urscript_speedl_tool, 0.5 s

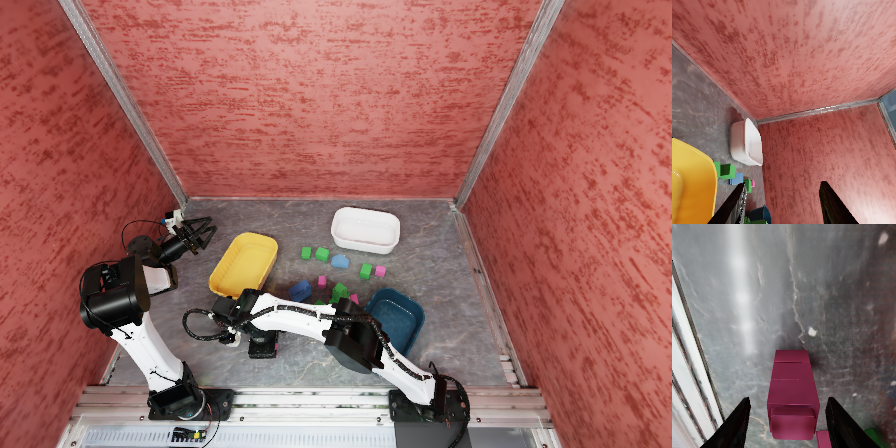R -180 848 253, 3 100 -2, -4 2 100, 55. L -382 702 563, 73 -7 68, 6 -99 -16, 51. Camera 906, 0 78 63, 100 0 0

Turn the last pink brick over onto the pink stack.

speedl(in_tool([-0.010, 0.007, -0.063, 0.01, -0.01, 0.03]), a=5) # right
rq_move(105) # right
speedl(in_tool([0.000, 0.000, 0.000, 0.00, 0.00, 0.00]), a=5) # left
rq_move(118) # left
